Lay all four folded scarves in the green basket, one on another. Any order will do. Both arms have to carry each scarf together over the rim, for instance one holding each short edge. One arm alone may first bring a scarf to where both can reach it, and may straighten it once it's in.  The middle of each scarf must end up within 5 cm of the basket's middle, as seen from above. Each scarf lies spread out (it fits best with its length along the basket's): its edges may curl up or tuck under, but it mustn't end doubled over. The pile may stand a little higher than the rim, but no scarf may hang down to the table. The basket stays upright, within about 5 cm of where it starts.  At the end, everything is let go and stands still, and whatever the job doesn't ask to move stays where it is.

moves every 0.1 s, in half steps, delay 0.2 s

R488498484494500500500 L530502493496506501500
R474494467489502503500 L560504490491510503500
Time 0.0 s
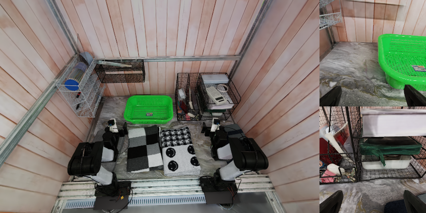C550 R591693376510520598600498491088 L428689374500515599600493501088

R463490453486502503500 L584506483490514504500
R478498463486504503500 L555504485493508504500
R487520460477508502500 L547512485490506504500
R484534454470510504500 L551514484489504505500
R473524446470510504500 L571510481487510507500
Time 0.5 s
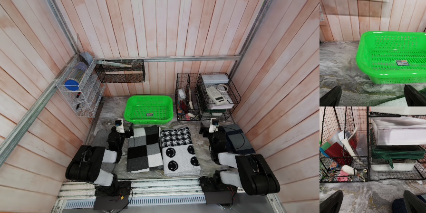C550 R584688370507522597600498494088 L441689372509519598599494492088

R485518459477510502500 L551504487491506506500
R494522459476512501474 L544504491491504506473
R491518459473514501474 L554502492491504506473
R477500453477512502486 L574496493491508506485
R486488469486512503500 L554488498496504501500
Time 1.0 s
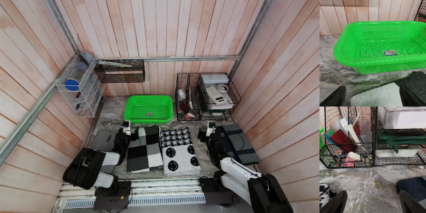C550 R577691361506535594600498494063 L455693368517528594598497483062

R494496465483514500478 L550488499496502501478
R495504457480516500478 L555494497494504503478
R481494449479512501488 L575492494491508503488
R494486465487514501500 L554490498494506503500
R498488463487516501500 L551498498491504503500
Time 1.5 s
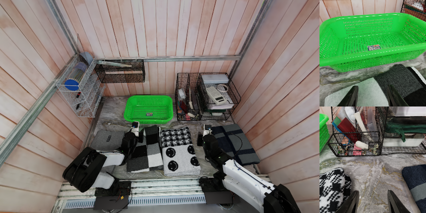C550 R569690353505544590600499496040 L470693365526533591596499473039

R495492457486516500500 L558506494489504505500
R482486450483514500500 L575506491489508505500
R495484466490516501500 L557502495491506503500
R502484465489518500500 L551506495490504504500
R501492458487518498500 L561506494490506504500
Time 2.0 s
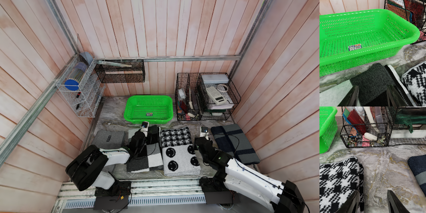C550 R562687346503552586600501496040 L484693362533539586593500464039

R485484450486514500500 L579506493489508505500
R496484465492516500500 L561502494493506504500
R503484466492518500500 L554502495493504504500
R501486460490518498500 L560506493490506504500
R489478455489514500500 L574504493489508505500
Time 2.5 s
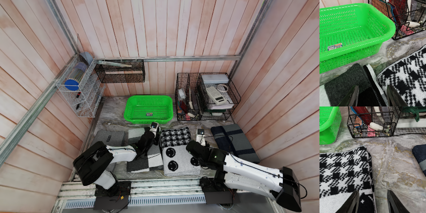C550 R557688338507561579600499492040 L496695360538545581590500457039

R496478467494514500500 L561502494491506503500
R508482473496516499500 L548502495493504504500
R510484476497514497500 L538506496493504504500
R503482477497510497500 L541504496493504504500
R505480482499508499500 L537502498494504503500
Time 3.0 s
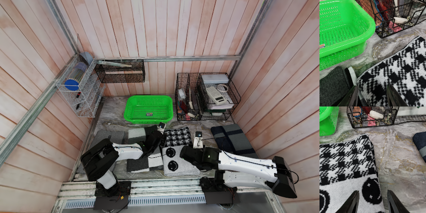C550 R552687331508567573599500489040 L508696358542550576588500452039

R507482485497508497500 L531500498
R507484487499508496500 L528500498496502501500
R504488487499506496500 L527500499
R504488487 L525498500497502500500
R504488487497504497500 L525498500
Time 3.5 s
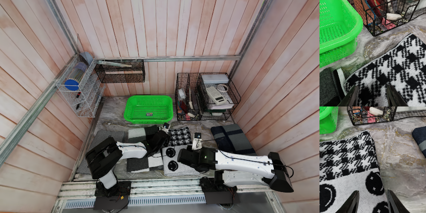C550 R550685328509569572599501487040 L513697357543553573586500449039

R504486490 L525498500497502500500
R506488494 L521496502
R509488494 L514494503
R511488497 L510494502
R510488499 L510496502
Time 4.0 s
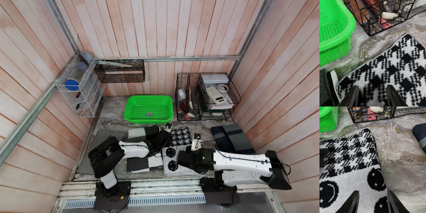C550 R549685326509570571599501486040 L516697357544554572585500448039

R508488500 L511494503
R508488500 L511494503
R508490500 L508494503
R507494499 L506498500
R506496500
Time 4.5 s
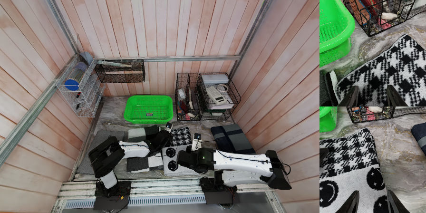C550 R550684326510570570599500485040 L517696357544554572585499448039

R501496501
R500496503
R500498503
hold
hold
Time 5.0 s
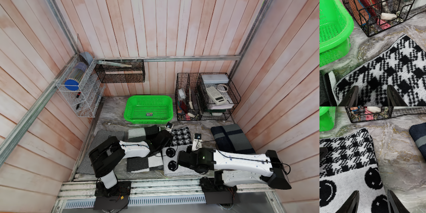C550 R551684326511570570599499485040 L517697357544554572585499448039

hold
hold
hold
hold
L511516517
L521530533
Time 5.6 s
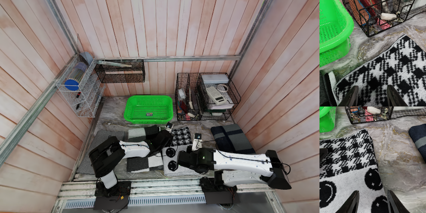C550 R551684326512570571599499485040 L517697357544554572585499448039

L525538540
L522530537
L515512536504500496500
L509508527506500494500
L501516516
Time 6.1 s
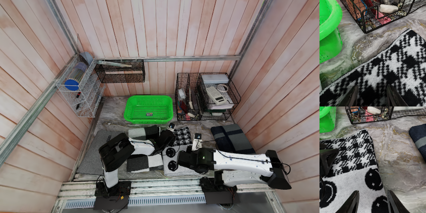C550 R550684326511570571599499485040 L522704361544556570585499448039

L496522510
L491528506
L487534504
L483536500497502508500
L479538495494502511500
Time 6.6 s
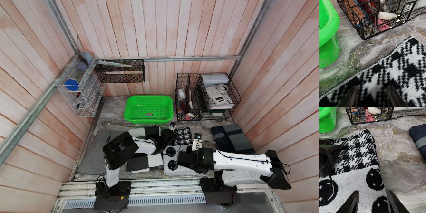C550 R550684326511570571599499485040 L524704363546552572585497448039

L476540493493502513500
L475540494493502513460
L475540494493502513460
L476542493491502514484
L476542490491502514492
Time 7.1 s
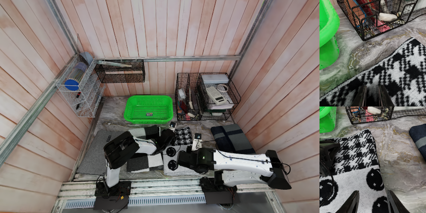C550 R550684326511570571599499485040 L524704364546551572585497448009

L476540490493502515492
L476540490493502515492
L478538491494502514492
L478538491493500513492
L478536491493500513492
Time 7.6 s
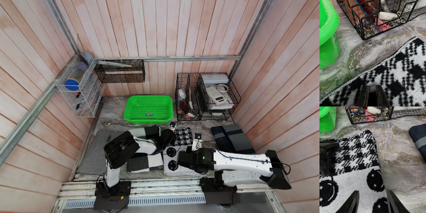C550 R551684326511570571599499485040 L524705364546552572585498447009

L480534491493500513492
L480532491493500510492
L483532491493500510492
L483532491493500510492
L483532491491498511492
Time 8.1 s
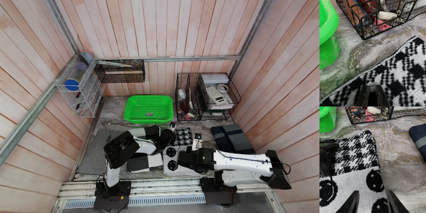C550 R551684326511570571599499485040 L524705364547551572585497447009

L483532491491498511492
L482532493491498511492
L483532491491498511492
L483532491491498511492
L483532491491498511492
L483532491491500511492
L483532491491500511492
L483532491491498511492
L483532491491498511492
L483532491491498511492
L483532491491498511492
L483532491491498511492
L483532491491498511492
L485504493493498510492
R500498500 L486476494493498510492
L494450500494492508492
L506424506499488504492
R503502500500498500500 L515420510503474497492
